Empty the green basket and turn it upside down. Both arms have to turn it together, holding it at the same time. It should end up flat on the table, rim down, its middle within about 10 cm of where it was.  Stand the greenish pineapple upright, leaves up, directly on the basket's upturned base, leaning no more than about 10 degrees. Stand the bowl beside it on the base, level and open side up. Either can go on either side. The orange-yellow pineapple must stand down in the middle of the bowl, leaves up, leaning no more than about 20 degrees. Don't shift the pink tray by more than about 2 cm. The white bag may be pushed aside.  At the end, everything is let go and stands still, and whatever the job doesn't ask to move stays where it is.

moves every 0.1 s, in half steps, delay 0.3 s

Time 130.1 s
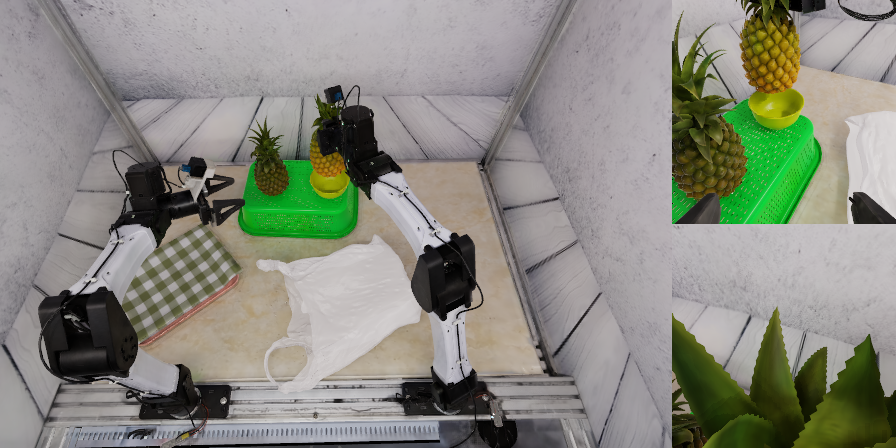C557 R494646425453521586588501548010 L444665385586520547548498412070

R506486495
R506486495
R506486495
R506484495
R505484496
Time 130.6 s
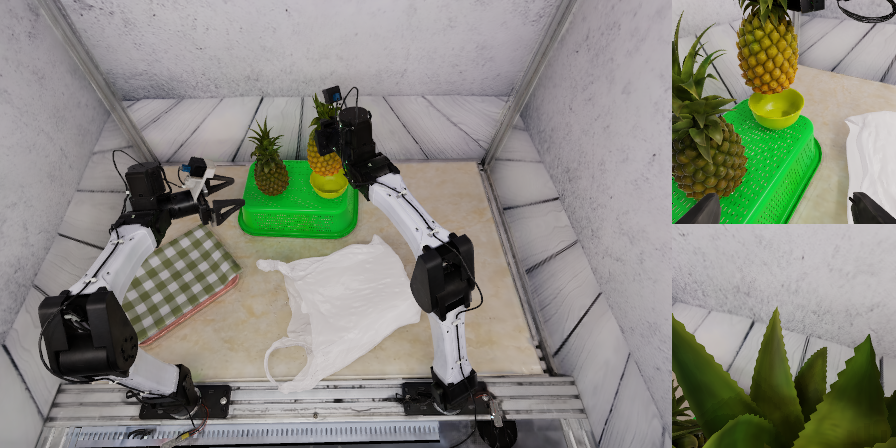C557 R494645425453520586588501548010 L444665385586520547548498412070

R505488496
R503494499
hold
hold
hold
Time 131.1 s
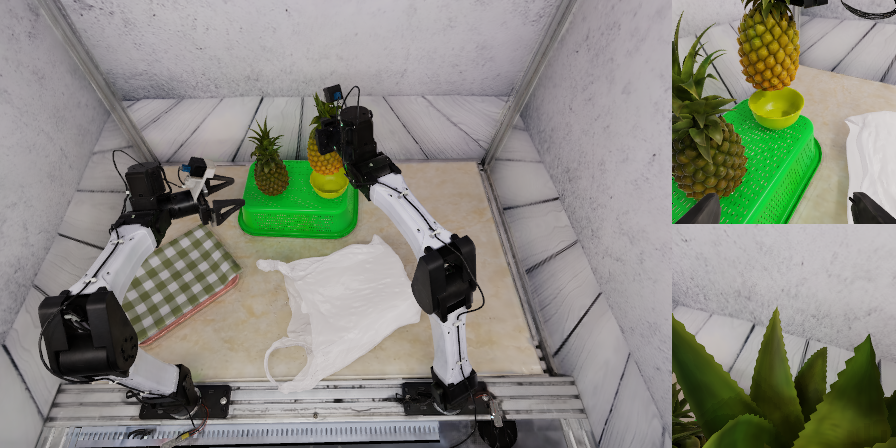C557 R494643424452518586588501548010 L444665385586520547548498412070

R504526498
R507550493
R508570491
R506566495503498499491
R503550499509498501491
R502536501510500502491
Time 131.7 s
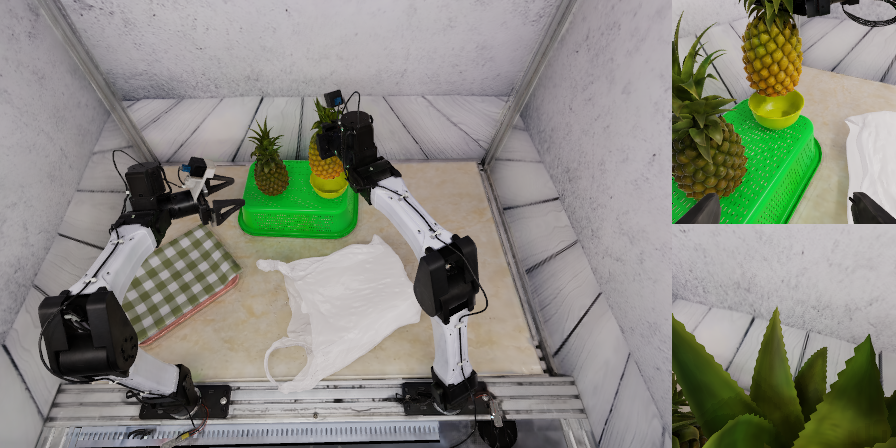C557 R495649423453521586588501548010 L444665385586520547548498412070

R503526502512500504491
R503522502512500504491
R503518502510500502491
R503514502508500503491
R502512504
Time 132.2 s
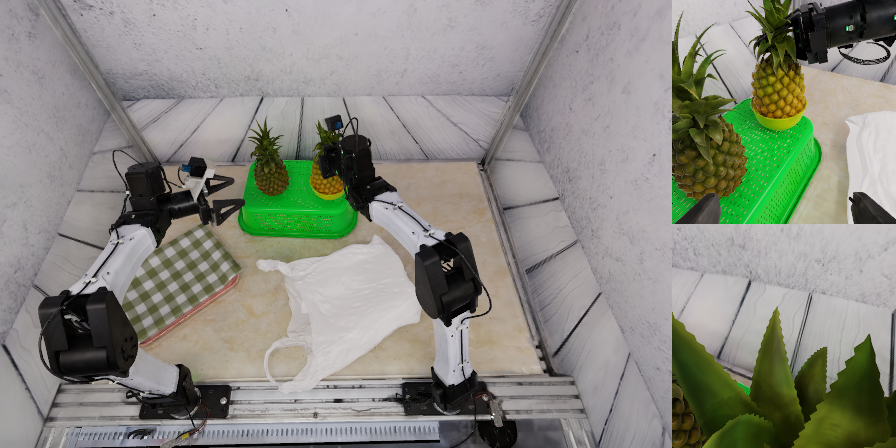C557 R495664422453522585588501548010 L444665385586520547548498412070

R503510502
R503510502
R503512502
R503512502
R503512502
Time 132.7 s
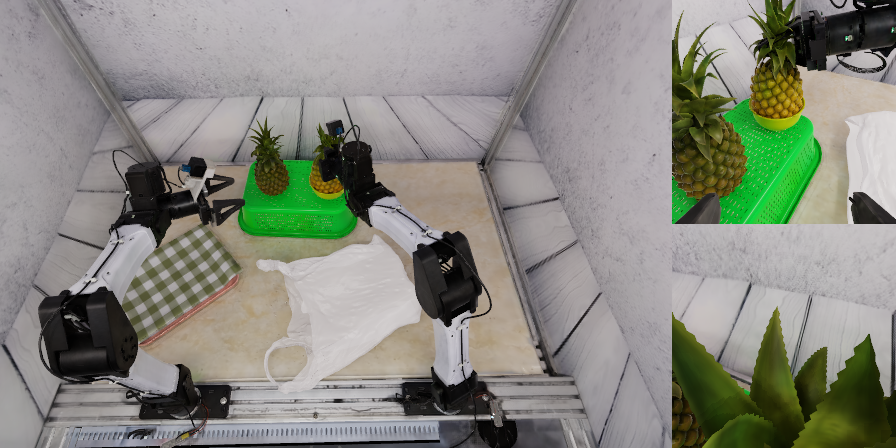C557 R495664422452518586588501548010 L444665385586520547548498412070

R503512502499498497540
R502514501499498497540
R502514501499500497540
R500518500498500496513
R504514488497498498507
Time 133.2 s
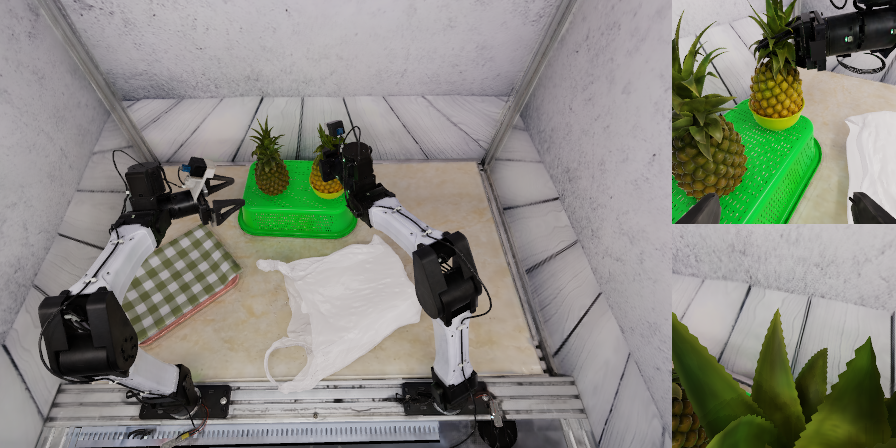C557 R496664422453517586588501548047 L444665385586520547548498412070

R509510477
R523504453
R532490432
R528482442
R526478448
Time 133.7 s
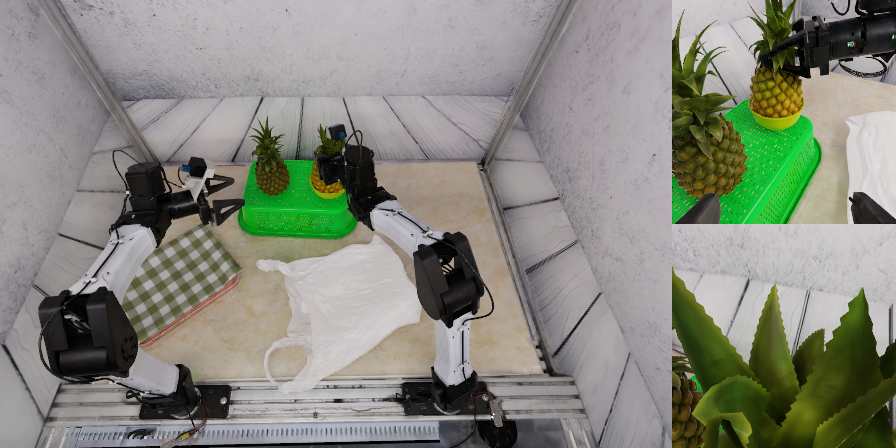C557 R497667420453518586588501548059 L444665385586520547548498412070

R522486454
R522504454
R518506459
R512502472
R509504477
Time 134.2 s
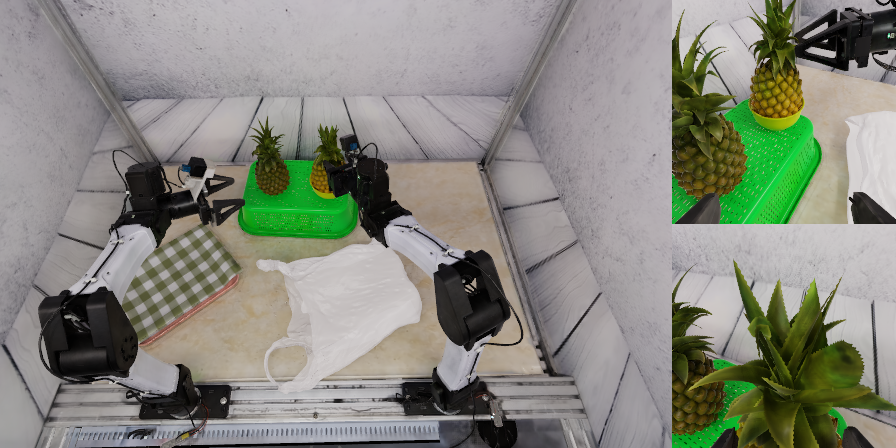C557 R504663407452517586588501548059 L444665385586520547548498412070

R508506481
R508510481
R507508483
R507506483
R507508483
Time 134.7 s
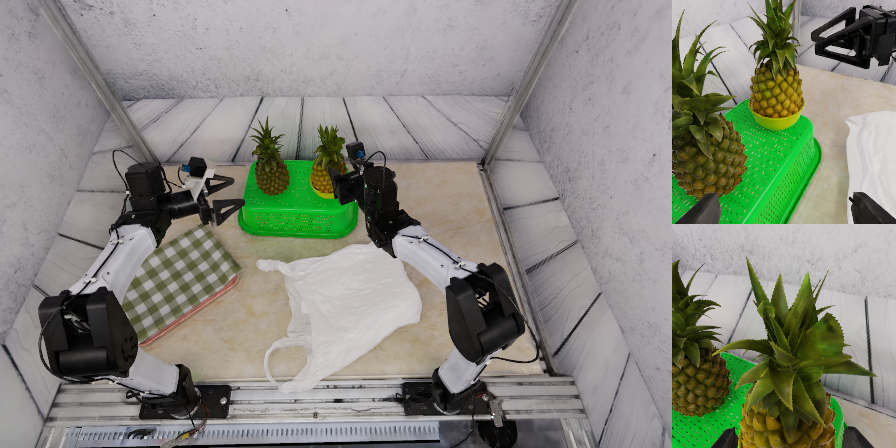C557 R506662402452516586588501548059 L444665385586520547548498412070

R505508486
R503510492
R499512497
R498514499
R498516499
